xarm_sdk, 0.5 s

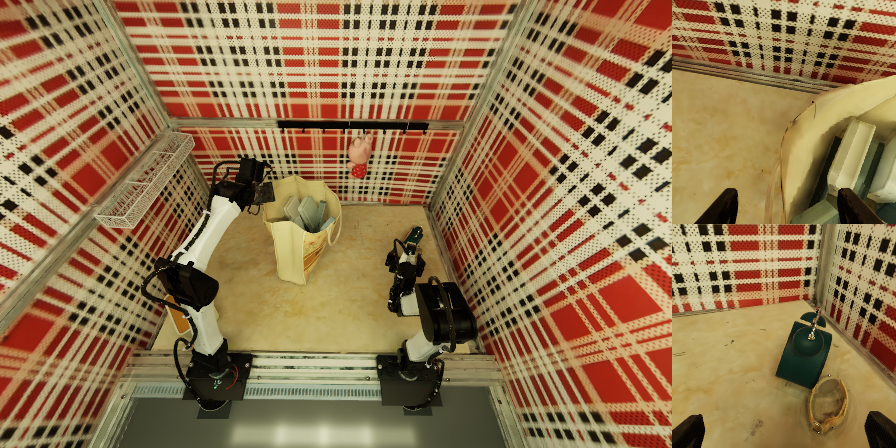R 374 -346 119, 93 -31 -19, -32 -95 2, 89. L 504 208 311, 73 10 -67, 17 -98 4, 55. Camera -121 -65 895, 64 0 -77, 1 -100 1
right.set_servo_cartesian([373.8, -346.3, 118.6, 173.1, -79.1, -11.6])
right.set_gripper_position(850)
left.set_servo_cartesian([504.1, 208.3, 311.1, 176.7, -47.8, 12.2])
left.set_gripper_position(527)

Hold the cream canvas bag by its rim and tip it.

left.set_servo_cartesian([525.7, 213.6, 288.2, 175.6, -49.1, 11.7])
left.set_gripper_position(524)
